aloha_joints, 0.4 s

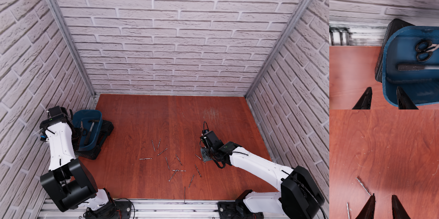R joints 34 77 43 -34 16 17, 262 -184 72, 44 -3 -90, 21 -97 13, 23. L joints 33 85 76 -68 -6 -59, 249 483 167, 13 21 -97, 99 2 13, 35. Camera -106 74 887, 63 -2 -78, 0 -100 3
[0.568, 1.483, 1.321, -1.180, -0.107, -1.029, 0.40, 0.600, 1.335, 0.749, -0.598, 0.277, 0.298, 0.26]

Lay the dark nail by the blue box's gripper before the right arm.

[0.568, 1.483, 1.321, -1.180, -0.107, -1.029, 0.40, 0.709, 1.476, 0.887, -0.889, 0.112, 0.391, 0.24]
